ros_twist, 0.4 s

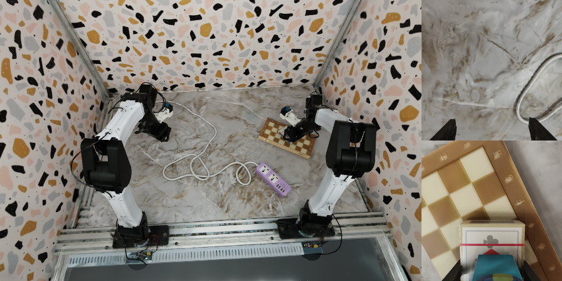R 395 -334 44, 30 20 -93, 53 -85 -1, 53. L 370 242 128, 13 -9 -99, -55 -83 0, 72. Camera -155 40 879, 54 -1 -84, -5 -100 -2

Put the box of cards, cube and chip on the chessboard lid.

right_twist: {linear: {x: 0.001, y: -0.003, z: 0.004}, angular: {x: -0.02, y: 0.00, z: 0.00}}
right_gripper: {position: 0.088}
left_twist: {linear: {x: 0.000, y: 0.000, z: 0.000}, angular: {x: 0.00, y: 0.00, z: 0.00}}
left_gripper: {position: 0.073}
